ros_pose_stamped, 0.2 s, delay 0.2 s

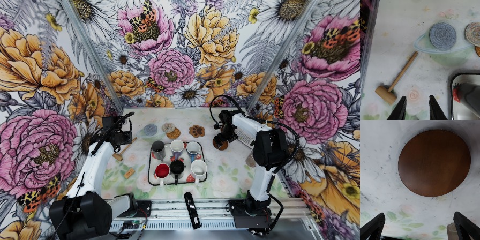R 339 -238 72, -13 -3 -99, 41 -91 -3, 93. L 324 357 180, 56 4 -83, 8 -100 0, 30. Camera -65 58 794, 65 -1 -76, -1 -100 0
right_pose: {position: {x: 0.3395, y: -0.2378, z: 0.0724}, orientation: {x: -0.975, y: -0.210, z: 0.069, w: 0.001}}
right_gripper: {position: 0.0934}
left_pose: {position: {x: 0.3244, y: 0.3566, z: 0.1803}, orientation: {x: -0.955, y: -0.037, z: -0.295, w: 0.011}}
left_gripper: {position: 0.0303}

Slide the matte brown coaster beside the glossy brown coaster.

right_pose: {position: {x: 0.3349, y: -0.2530, z: 0.0645}, orientation: {x: -0.980, y: -0.187, z: 0.061, w: -0.010}}
left_pose: {position: {x: 0.3244, y: 0.3564, z: 0.1804}, orientation: {x: -0.955, y: -0.037, z: -0.295, w: 0.010}}
left_gripper: {position: 0.0298}
